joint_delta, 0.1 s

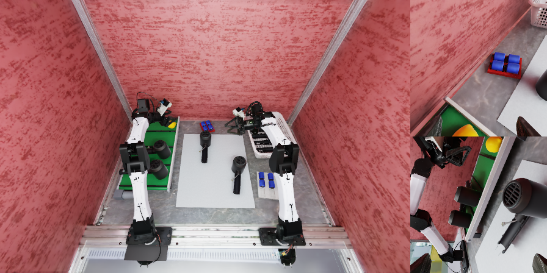R joints 7 143 137 -61 -73 4, 507 -79 193, 0 96 -28, 35 -27 -90, 90. L joints 8 142 133 -35 52 41, 618 257 180, 55 -72 -43, -81 -58 -5, 66. Camera -119 57 893, 63 0 -78, 0 -100 1

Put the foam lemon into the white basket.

R500500500500500500501 L541524470474475526500
